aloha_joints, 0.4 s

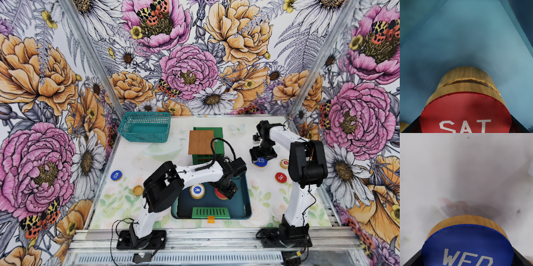R joints 5 116 84 -60 0 -4, 364 -273 50, -3 0 -100, 15 -99 0, 79. L joints -60 118 88 -53 0 -20, 200 -55 50, 5 -9 -99, -65 -76 3, 79. Camera -133 47 886, 64 1 -77, -1 -100 -2
[-1.055, 2.064, 1.528, -0.927, -0.001, -0.349, 0.85, 0.082, 2.024, 1.467, -1.045, -0.006, -0.076, 0.85]

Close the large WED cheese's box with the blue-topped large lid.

[-1.053, 2.062, 1.518, -0.927, 0.003, -0.342, 0.73, 0.081, 2.009, 1.514, -1.093, -0.005, -0.078, 0.76]
